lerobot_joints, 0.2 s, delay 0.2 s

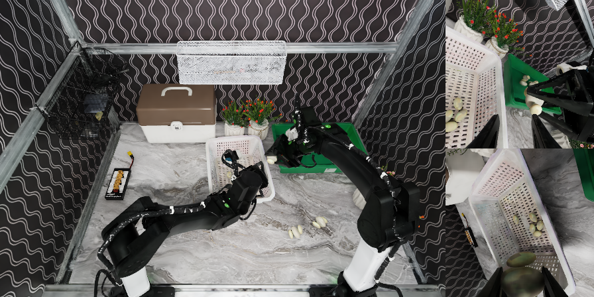R joints 17 104 94 -52 -24 47, 404 -112 187, 28 52 -81, -32 -74 -59, 42. L joints -55 100 59 24 -32 -56, 358 -52 195, 90 -36 -26, -9 -72 69, 37. Camera -124 56 884, 63 0 -78, 0 -100 0
{"right_j1.pos": 16.9, "right_j2.pos": 104.3, "right_j3.pos": 93.6, "right_j4.pos": -51.6, "right_j5.pos": -24.1, "right_j6.pos": 47.4, "right_grip.pos": 42, "left_j1.pos": -55.3, "left_j2.pos": 100.1, "left_j3.pos": 58.6, "left_j4.pos": 24.1, "left_j5.pos": -31.7, "left_j6.pos": -55.5, "left_grip.pos": 37}

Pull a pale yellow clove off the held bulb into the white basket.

{"right_j1.pos": 16.1, "right_j2.pos": 108.5, "right_j3.pos": 98.3, "right_j4.pos": -50.7, "right_j5.pos": -27.3, "right_j6.pos": 54.0, "right_grip.pos": 35, "left_j1.pos": -57.1, "left_j2.pos": 104.7, "left_j3.pos": 64.6, "left_j4.pos": 24.4, "left_j5.pos": -34.1, "left_j6.pos": -56.8, "left_grip.pos": 38}
